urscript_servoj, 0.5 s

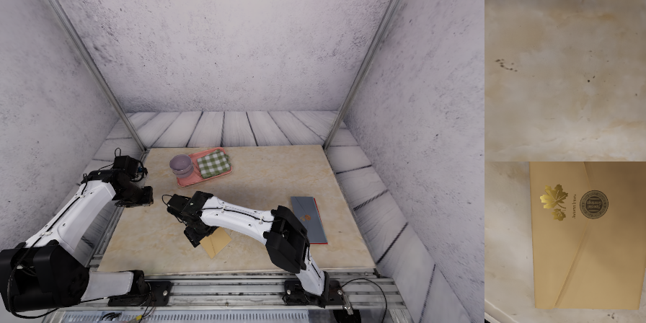R joints 67 119 105 -69 1 22, 179 86 120, 8 8 -99, 69 -73 -1, 72. L joints 4 82 67 -62 -1 0, 289 332 160, 23 4 -97, 9 -100 -2, 32. Camera -61 -59 802, 66 0 -75, 0 -100 -1
servoj([1.1723, 2.0830, 1.8299, -1.2084, 0.0248, 0.3909]) # right
rq_move(45) # right
servoj([0.0752, 1.4235, 1.1741, -1.0831, -0.0142, -0.0065]) # left
rq_move(161) # left

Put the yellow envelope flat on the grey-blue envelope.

servoj([1.1866, 2.1225, 1.9119, -1.2770, 0.0249, 0.3759]) # right
rq_move(43) # right
servoj([0.0784, 1.4161, 1.1753, -1.0831, -0.0030, -0.0032]) # left
rq_move(163) # left
